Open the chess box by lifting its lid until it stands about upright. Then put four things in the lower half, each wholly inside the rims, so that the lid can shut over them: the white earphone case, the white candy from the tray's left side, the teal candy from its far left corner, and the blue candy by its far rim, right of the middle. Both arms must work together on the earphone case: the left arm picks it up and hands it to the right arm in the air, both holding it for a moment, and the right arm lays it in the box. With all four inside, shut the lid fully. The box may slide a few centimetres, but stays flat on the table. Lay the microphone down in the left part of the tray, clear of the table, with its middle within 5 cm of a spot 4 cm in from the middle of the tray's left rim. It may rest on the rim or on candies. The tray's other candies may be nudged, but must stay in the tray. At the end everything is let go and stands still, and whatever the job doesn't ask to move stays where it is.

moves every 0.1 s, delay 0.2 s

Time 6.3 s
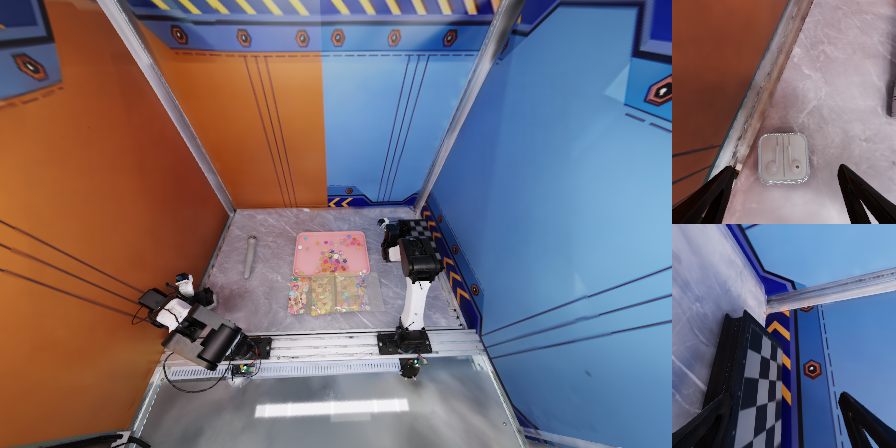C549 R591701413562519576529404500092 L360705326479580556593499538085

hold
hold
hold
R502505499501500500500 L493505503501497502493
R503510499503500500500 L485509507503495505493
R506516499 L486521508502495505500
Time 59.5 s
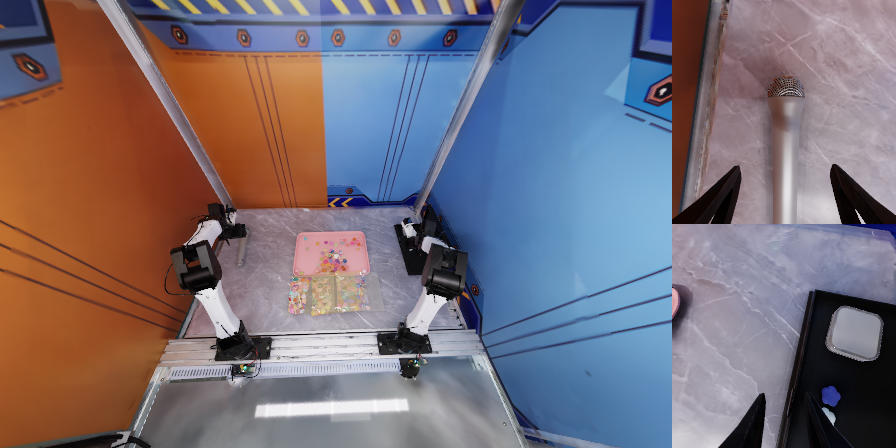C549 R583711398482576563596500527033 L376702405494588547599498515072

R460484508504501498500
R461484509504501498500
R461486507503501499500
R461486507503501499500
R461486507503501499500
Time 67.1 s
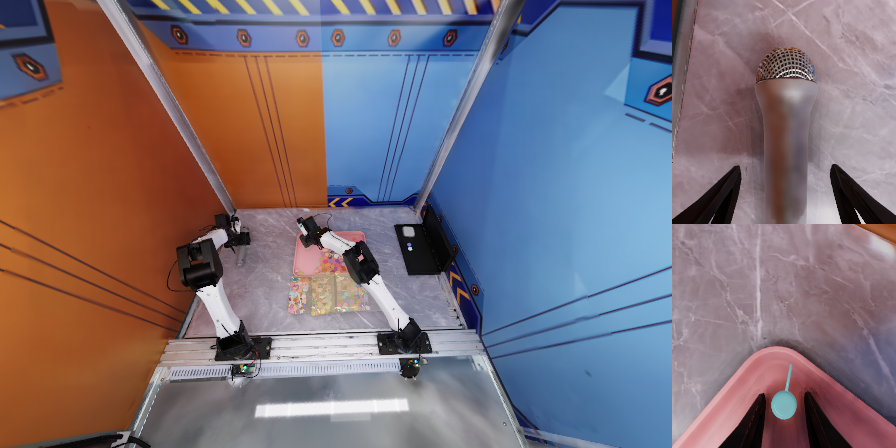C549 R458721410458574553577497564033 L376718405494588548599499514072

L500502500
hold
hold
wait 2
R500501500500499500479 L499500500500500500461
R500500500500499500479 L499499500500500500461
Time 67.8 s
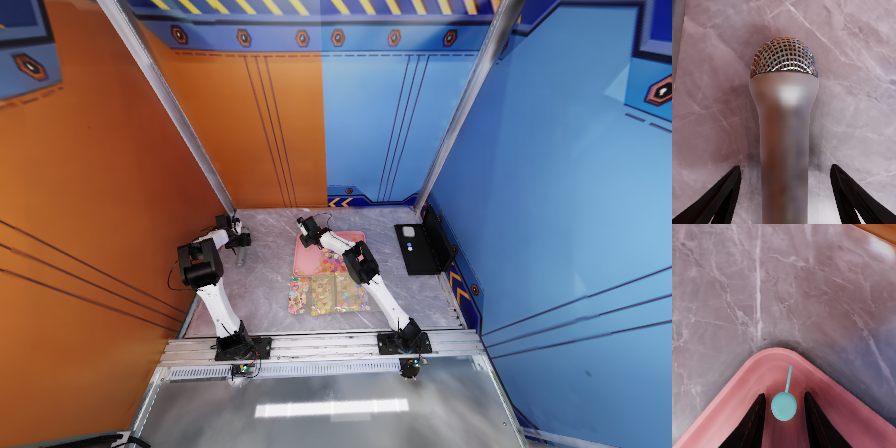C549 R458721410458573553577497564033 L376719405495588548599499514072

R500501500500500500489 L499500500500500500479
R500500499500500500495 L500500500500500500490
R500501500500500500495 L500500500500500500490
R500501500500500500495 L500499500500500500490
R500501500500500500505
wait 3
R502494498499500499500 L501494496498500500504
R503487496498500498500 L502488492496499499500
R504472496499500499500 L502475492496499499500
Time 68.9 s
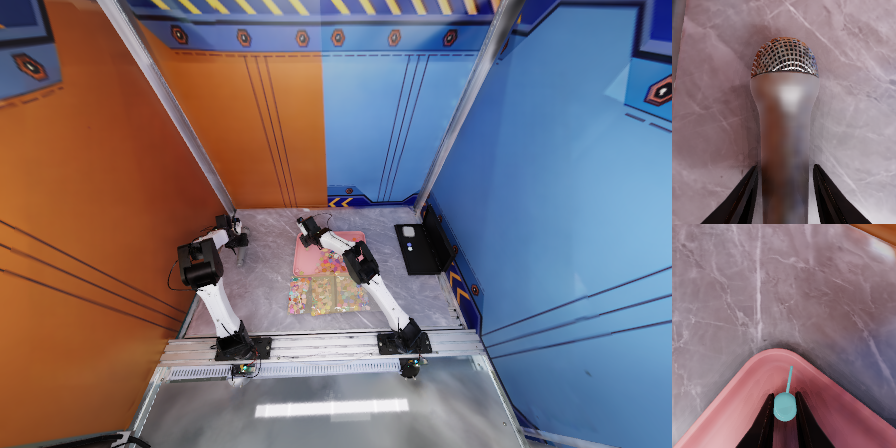C549 R458721410458573553577498564017 L376719405495588548599499514044

R504458496 L503461492496498499500
R513450497502501501500 L510451496500498500500
R521441497504502503500 L516442502504497502500
R533446494505504503500 L526443507508497503500
R542457494505505503500 L536447511511498504500
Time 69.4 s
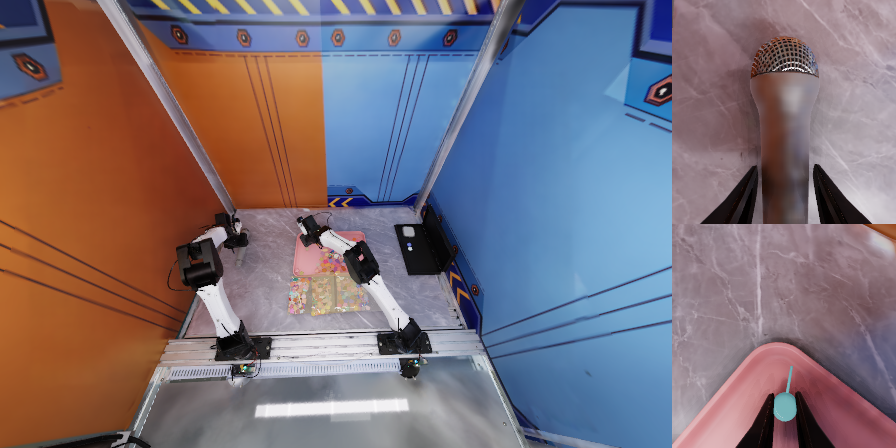C549 R460717408460576551577498564017 L378716400497592540599497515044

R547469497505506503500 L543457509510499503500
R547477498504507503500 L544468503508498502500
R545477497505506503500 L541475500507497502500
R543473497506506504500 L539477500507496502500
R542470497507505504500 L539475502508496502500
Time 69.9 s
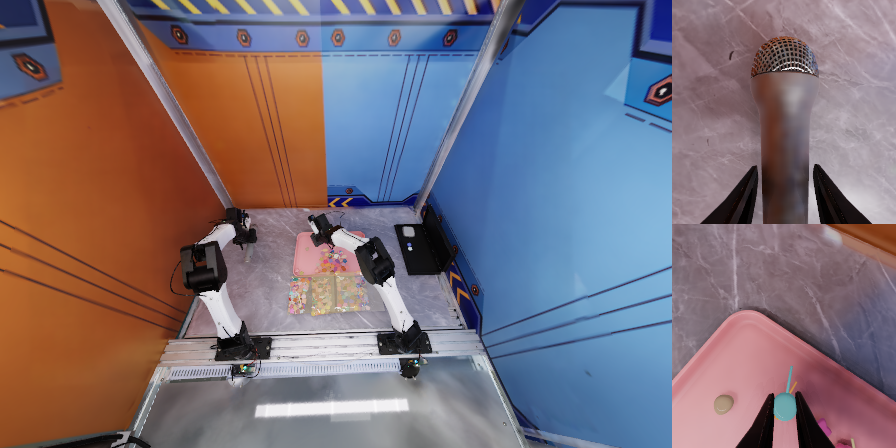C549 R478713404464577553582498558017 L395709401497591542599498512044

R542469497507505504500 L540472504509496502500
R543472496507505503500 L540471504510496502500
R543476494506505502500 L540471503510496502500
R543479493505504502500 L539472503509496501500
R543480492505504502500 L539473503509496501500
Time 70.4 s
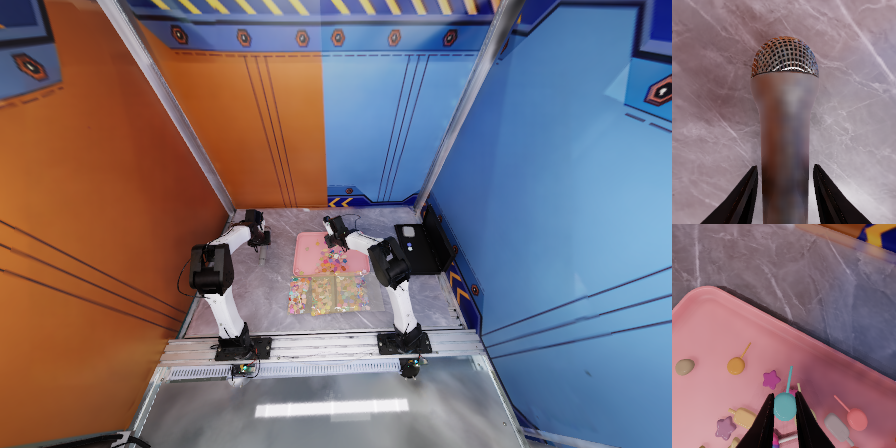C549 R497711402469575558587498549017 L414710398497591540599499510044

R544481492505504502500 L539474502509496501500
R544481491505504502500 L540474501509496501500
R543481491505503501500 L540474500508496501500
R542482491504503501500 L540475500508495501500
R542482491504503501500 L539475501508495501500
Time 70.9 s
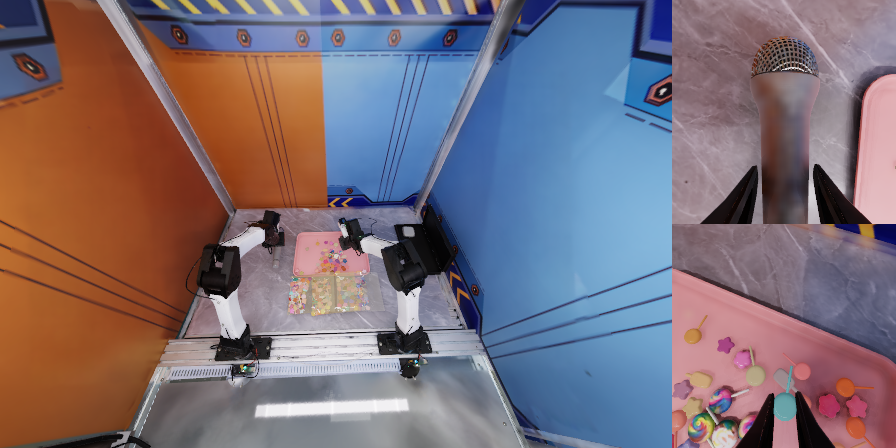C549 R516711399474575561591498542017 L432710397497591541600499508044

R542484490504503501500 L539475502508496501500
R542486488504503501500 L539475506508496500500
R542487488504502501500 L537478507508496500500
R542487488504502500500 L533487508507497500500
R542487488504502500500 L529494507507497500500
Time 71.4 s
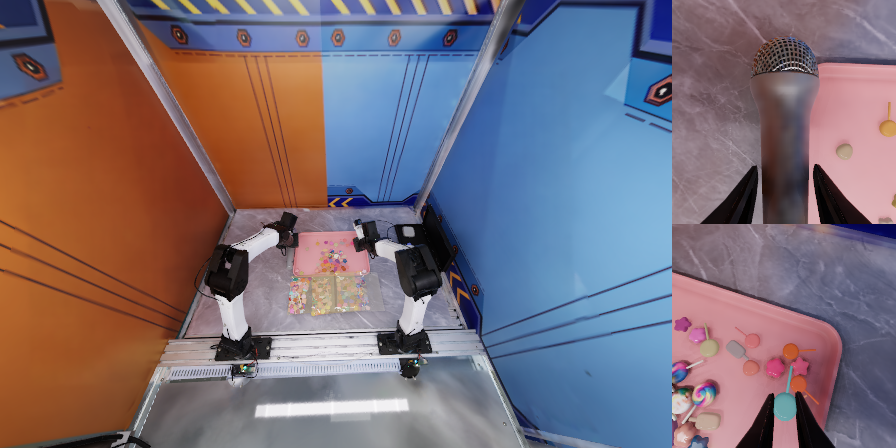C549 R534711396479575563594498534017 L449707396498590544600499507044

R541487488504502500500 L521501507506497500500
R540488487503502500500 L517502510507497500500
R540489487503502500500 L511503513508497500500
R540489487503502500500 L507506512508497500500
R540491486503501500500 L504507509507497501500
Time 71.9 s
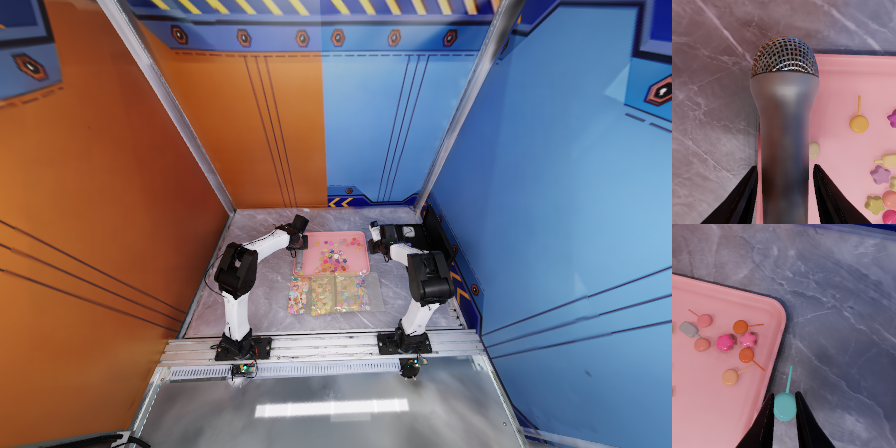C549 R550710393483575565596498528017 L456712395499590544600499506044

R539491486503501500500 L502509506506497501500
R538491485503501500500 L502506505505498501500
R538491485502501500500 L502502505505498501500
R538491485502501500500 L502497506505498501500
R538493485502502500500 L502497505505498501500
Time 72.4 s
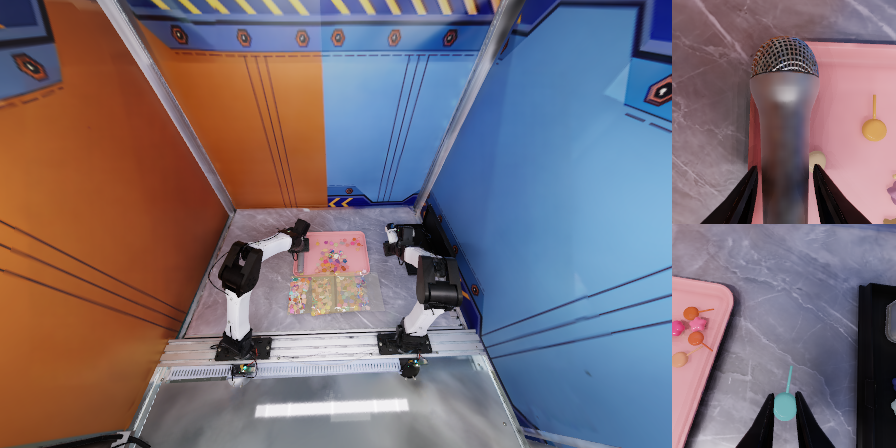C549 R568710391488574566598498520017 L456718395498590544600499506044

R537494483501502500500 L502496505504498501500
R536495482501502500500 L502496504504498501500
R537494483501502500500 L502497504504498502500
R537494484501501500500 L502497504504498502500
R535498488502501499500 L501497504504498501500
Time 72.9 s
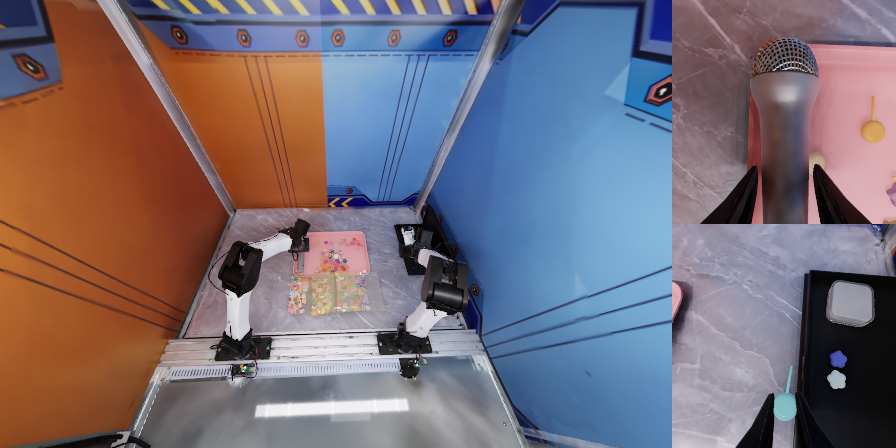C549 R587710388494573568599497511017 L456718395498589545600499506044

R534501493504500499500 L501497504503498500500
R525510497504500499500 L500498503502498500514
R518516500504499499500 L499498502501499500512
R508517501503498499500 L500499501501500500509
R502519499502497500500 L499501497
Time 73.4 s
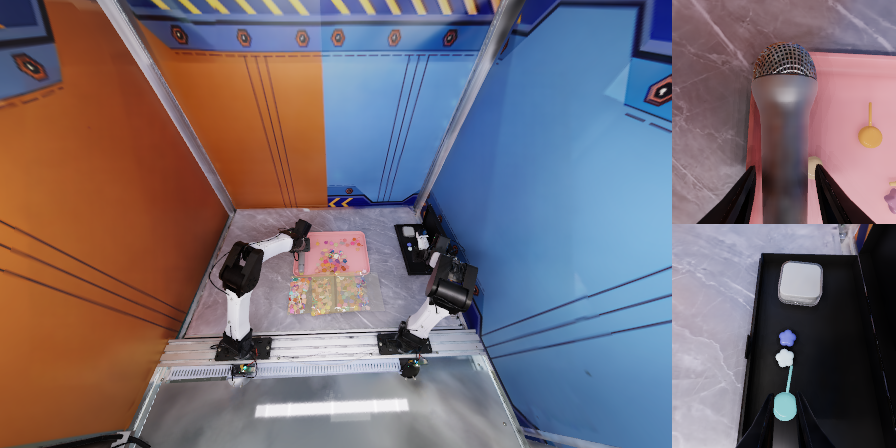C549 R601714385499573569600497505017 L456717397496587549600499509056

R498517495500498501500 L498497493496501501500
R497515493499498502500 L496494489494501502500
R497508493499498501516 L496483489494501503500
R497503494500498501516 L497471491495501502500
R497501494500498501511 L498458496
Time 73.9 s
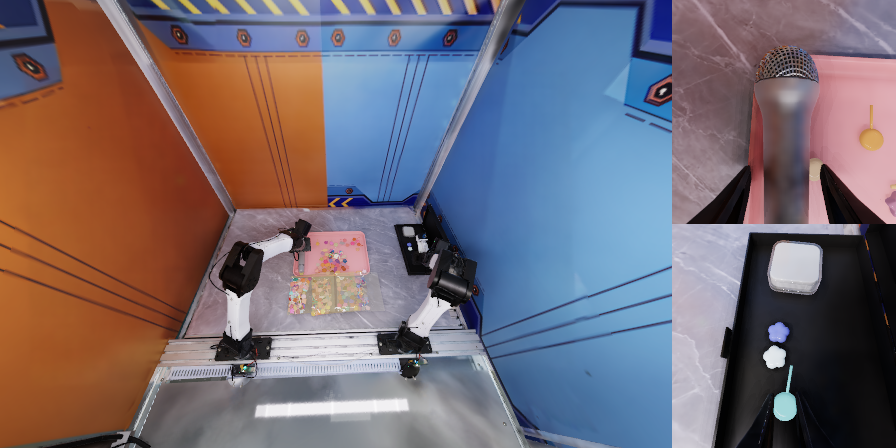C549 R603721385498573568600497505027 L455717396494589546600502509056

R496501494 L498451496500502499500
R494496490497499502500 L491448495
R491491486495499504500 L485449493502503498500
R492478486495499504500 L479456492502503498500
R494462490496500503500 L474463491501502498500
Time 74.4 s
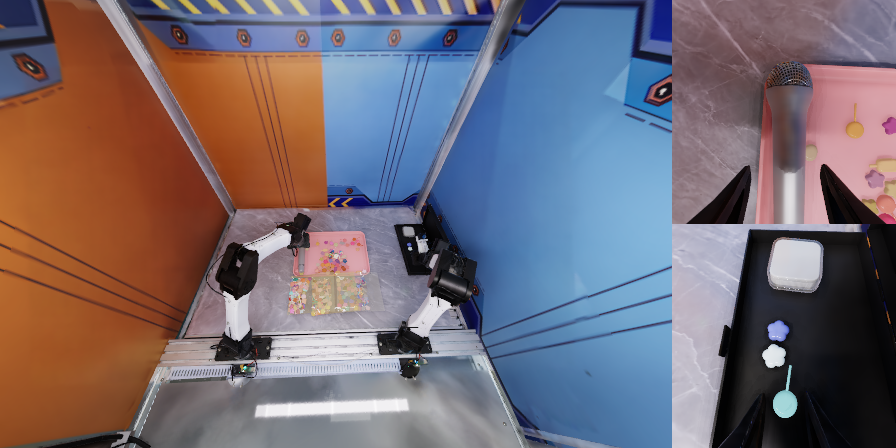C549 R601721383497575566600499506032 L454703395495588547600501508056

R499450500499500500524 L474472490
R501445507500501499524 L478481488498501499500
R500450511498501499513 L487489489498502499500
R499455511496502499500 L493492490498502499500
R496458513496502499500 L496493491498503499500
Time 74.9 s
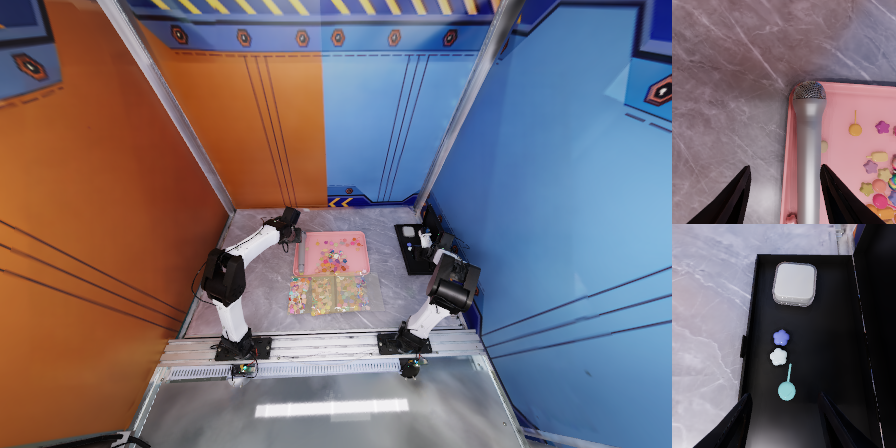C549 R603705387498575566600498506056 L447696394494587549599501510056

R496459513495502499500 L497492493499503499500
R496461513495503500500 L497491493499503499500
R497463514494503500500 L497491493
R497469513493503500500 L498491495
R496472511492503501500 L498494497
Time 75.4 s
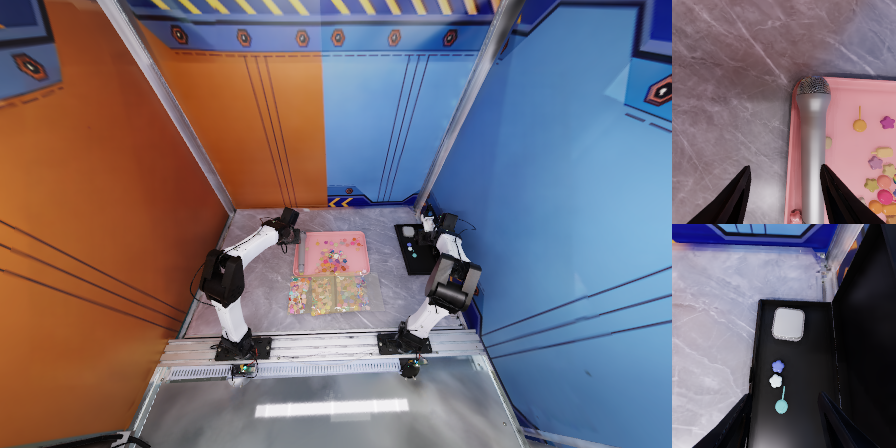C549 R603687397501575567600494506056 L446695393496587549600500508056

R498471512493503500500 L499500498
R500469513493502500500 L500503499
R510471513495502499500 L500503499
R519476511495501498500 L500502500
R528488505495501498500
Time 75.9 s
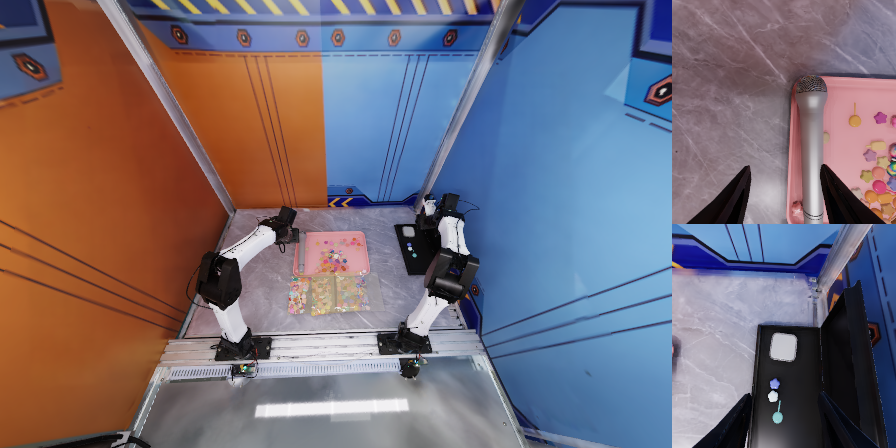C549 R605673407503576565600492505056 L446693392497588548600500507056

R533497499495501498500
R527503493495501499500
R522504492496500499500
R516501494
R515498496
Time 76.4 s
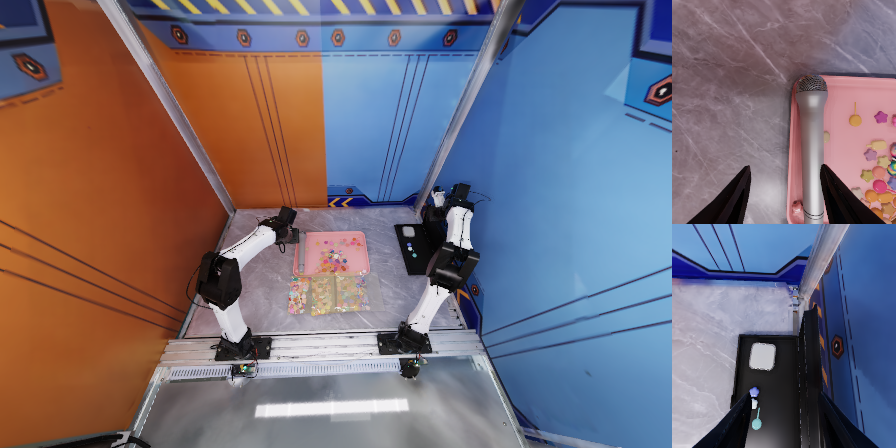C549 R616673409506578563599490502056 L446693392497588548600500507056

R515497497
R510497496499499500500
R506498497
R504497497499500500500
R506497498
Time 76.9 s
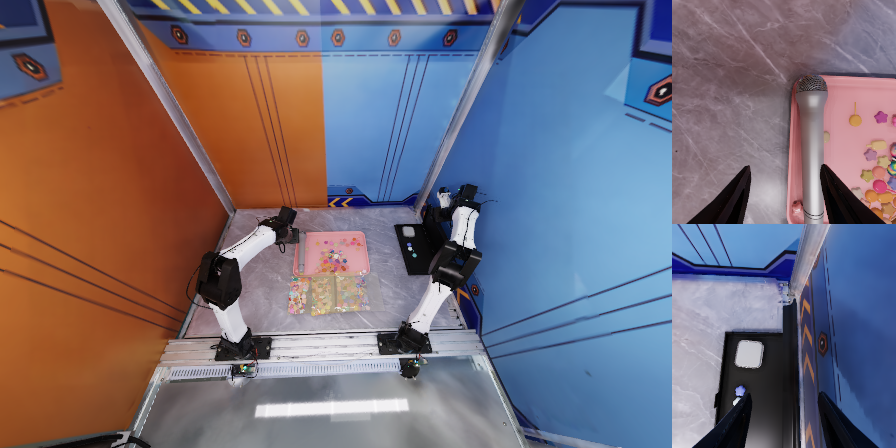C549 R621674409507578562599489503056 L446693392497588548600500507056

R508497497
R510497497500501500500
R507497497
R503496497
R500495498
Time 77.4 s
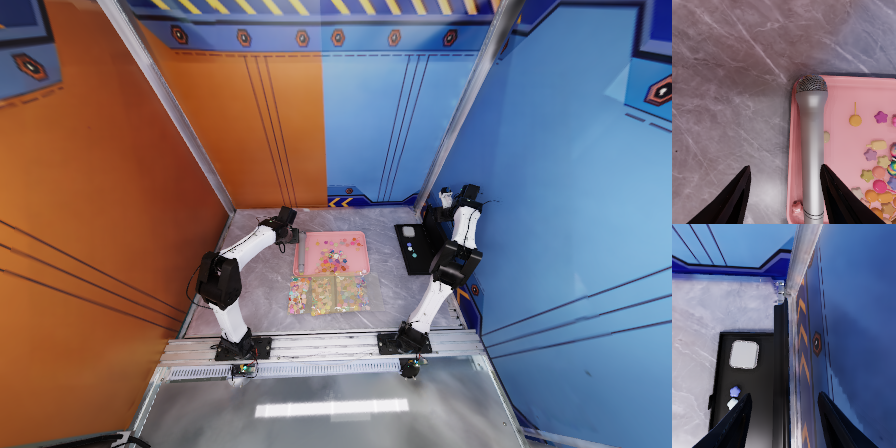C549 R625674410509578562599488501056 L446693392497588548600500507056

R499495498
R499495498
R499495498
R499496498
R500498498
R500500498
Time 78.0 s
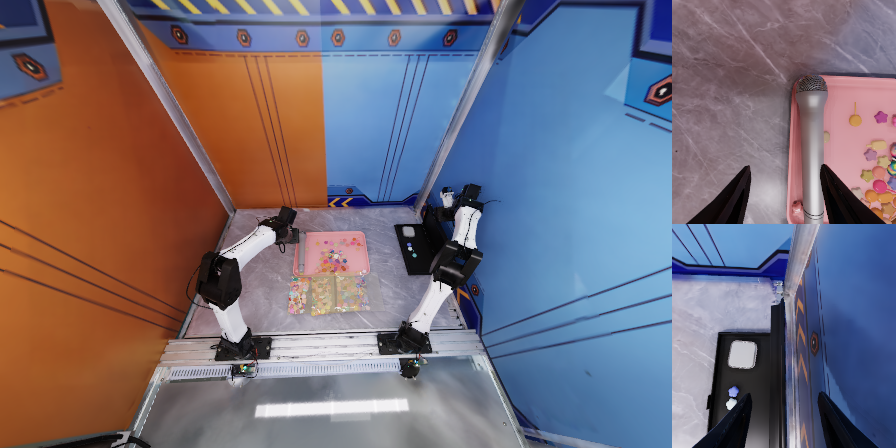C549 R625673410508578562599488501056 L446693392497588548600500507056

hold
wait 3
R501504504502500499500
R503508507504500498500
R503519507504500498491
R502527504503500498491
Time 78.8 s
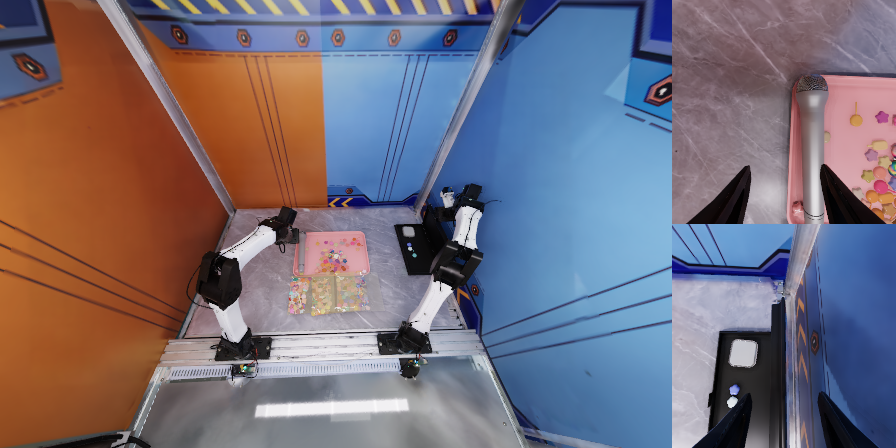C549 R625675410508577563599488502054 L446694392497588548600500507056

R505523502503501497482
R508513503504501495487
R508500504505503487485
R507495503505504481492
R497491501504505475500
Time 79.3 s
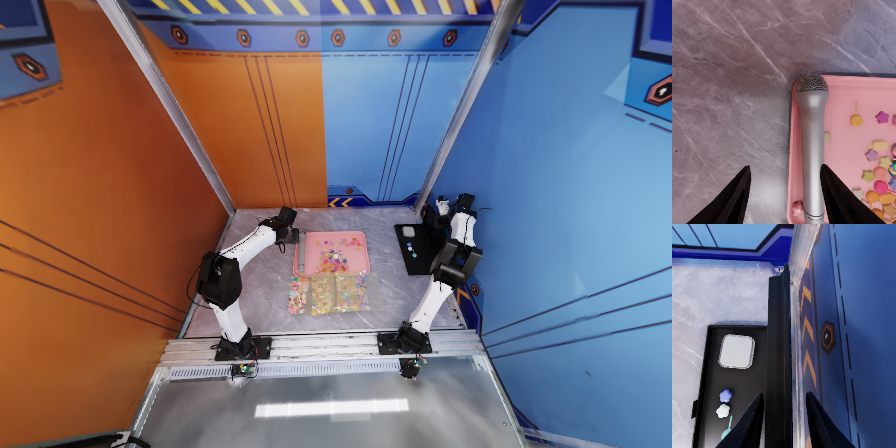C549 R626687410509578562599488502031 L446694392497588548600500507056

R487484502504504472500
R479486503503504471500
R478487503503504471500
R482489501504505470500
R485489500505505470500
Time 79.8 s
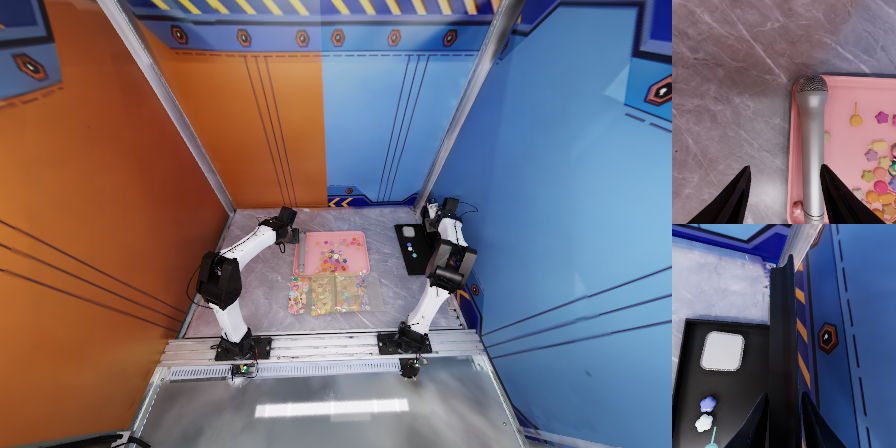C549 R618690410529573562592462501028 L446694392497588548600500507056

R487489499505506470500
R487489499506506470500
R488489499506506470500
R487487499507506470500
R489485500509506470500
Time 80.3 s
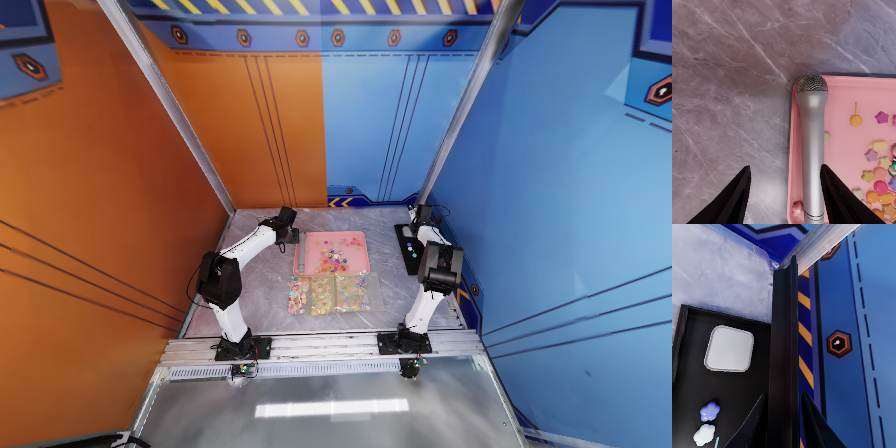C549 R607697410551560562573432505028 L446694392497588548600500507056

R490486500510507470500
R489496499508506473500
R487507499506506475500
R488517497504505484511
R491520496503504492511
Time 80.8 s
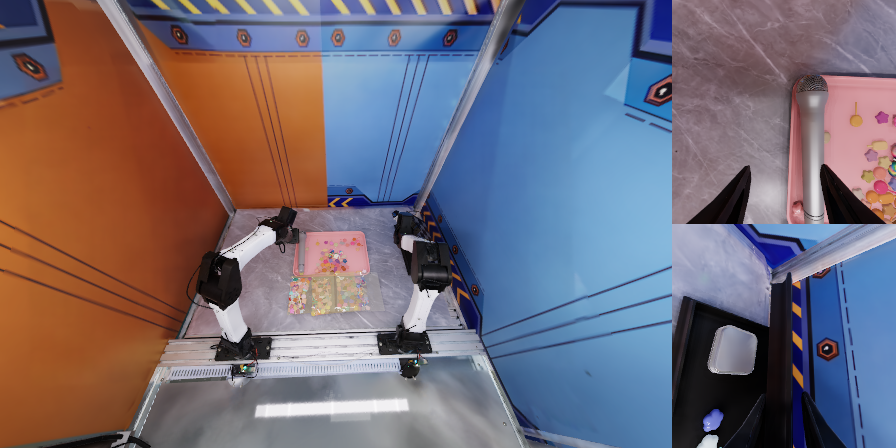C549 R599702411565540564550413503030 L446694392497588548600500507056

R496514495504504496521
R499509496506504497515
R500510496505504498514
R501512495504504498506
R501513493503504498500
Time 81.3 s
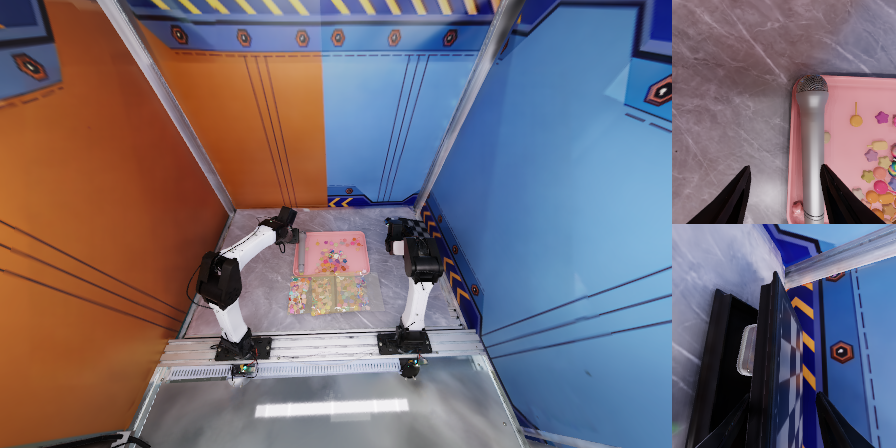C549 R597710411566538565547412504055 L446694392497588548600500507056

R502512492503505498500
R498505491502505498500
R495498490502506498500
R489498490502505498500
R484498491502505499500
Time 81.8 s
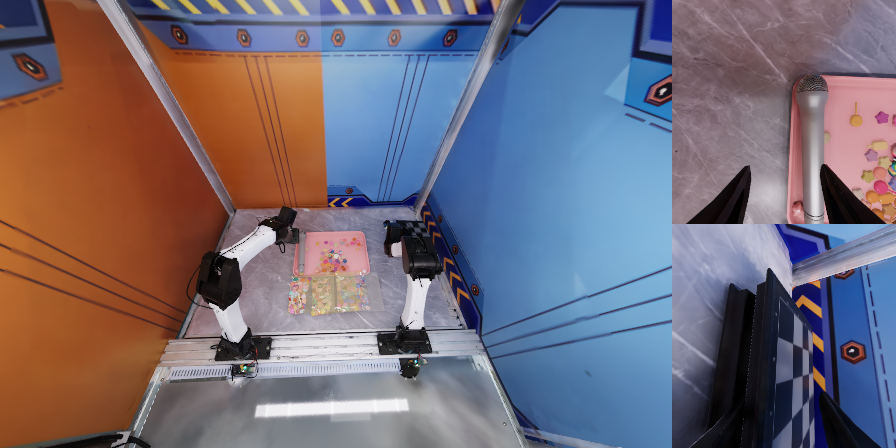C549 R596714411567538564546411504058 L446694392497588548600500507056

R481498491502504499500
R481498491501504500500
R479498492
R479497492499502500500
R484483493
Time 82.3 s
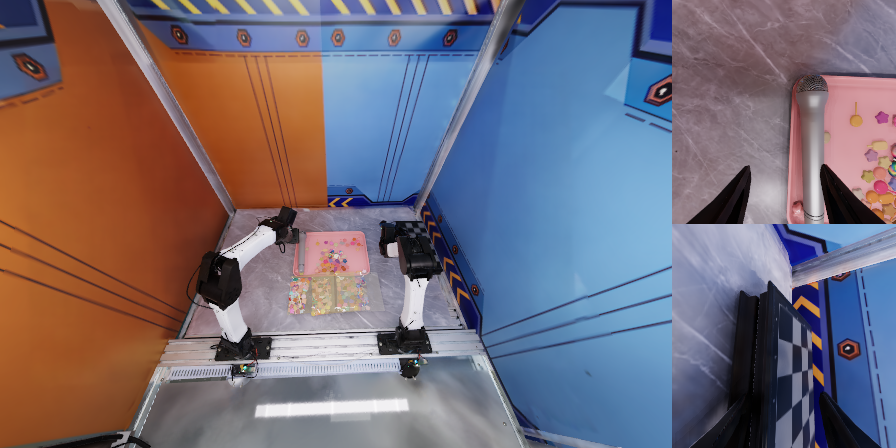C549 R589714410568537563545411504058 L446694392497588548600500507056

R490469495503504499500
R494452498506504500500
R496439501509504500500
R498448500509504500500
R500466498507504500500
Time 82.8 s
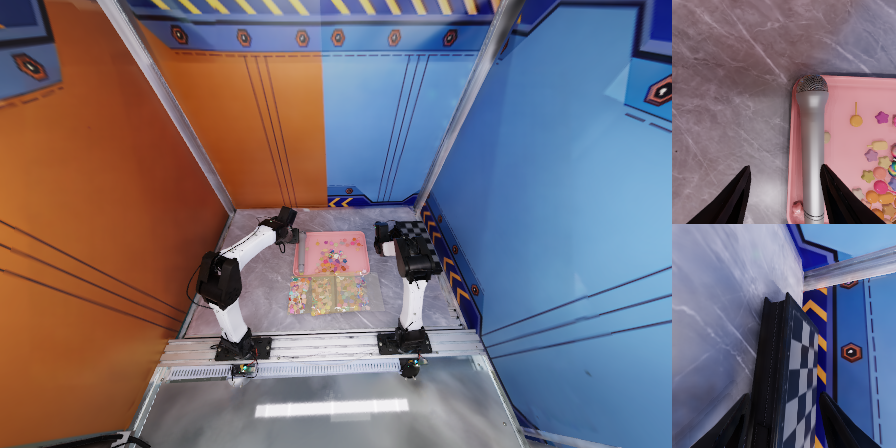C549 R584706410567539564545411507058 L446694392497588548600500507056

R500484494504504499500
R500491493502504499500
R500490494504504499500
R500489495504504499500
R500489496504503500500
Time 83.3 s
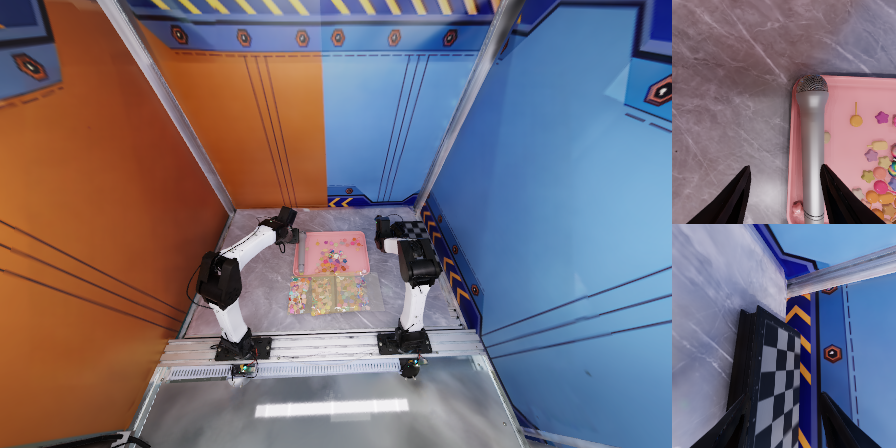C549 R584703409567538563545411505058 L446694392497588548600500507056

R501490497504502500500
R502492498503502500500
R501497498
R500502498
R500503499
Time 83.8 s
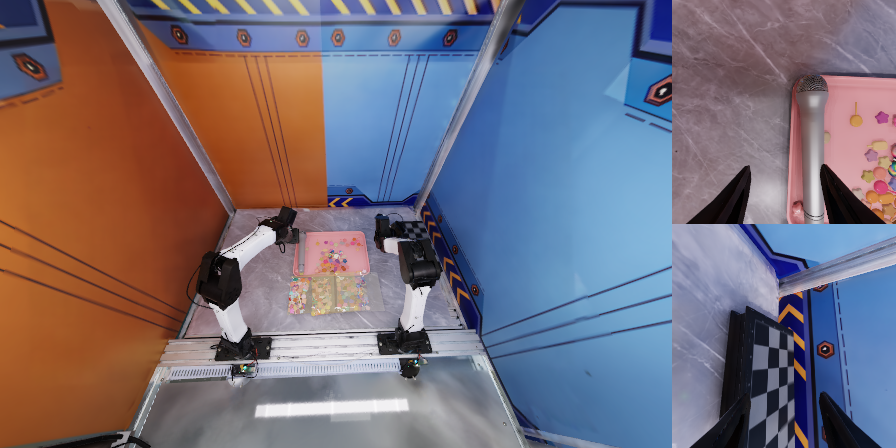C549 R584699409569535563545411500058 L446694392497588548600500507056

R499503500
hold
hold
hold
hold
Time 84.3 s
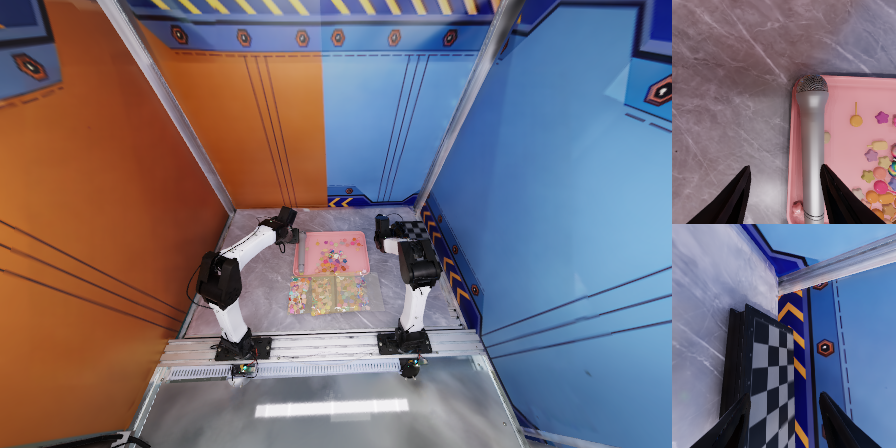C549 R584700409570535563545411501058 L446694392497588548600500507056

hold
hold
hold
hold
hold
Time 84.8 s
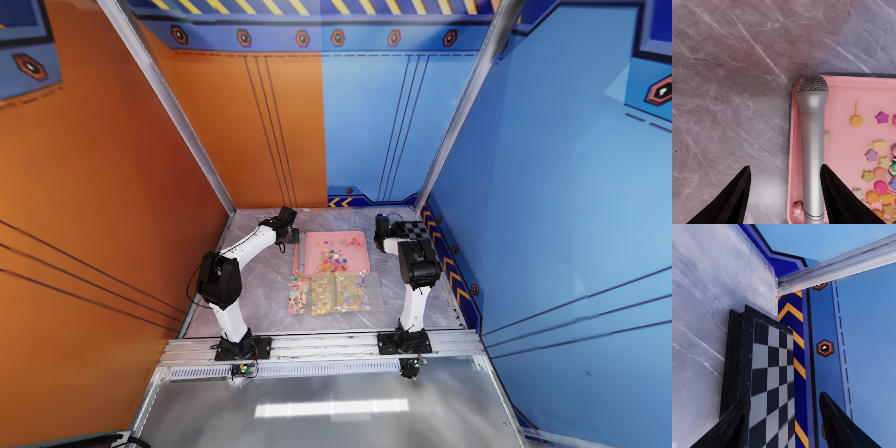C549 R584700409569535563545411500058 L446694392497588548600500507056

hold
hold
hold
hold
hold
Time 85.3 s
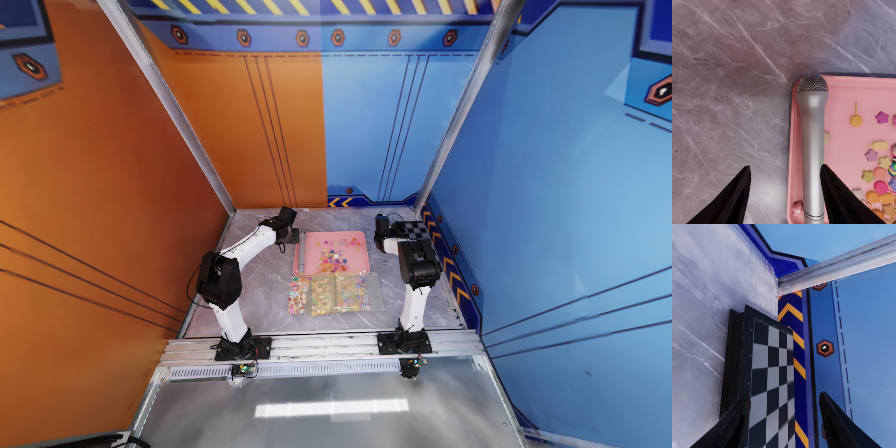C549 R584700409569535563545411500058 L446694392497588548600500507056

done
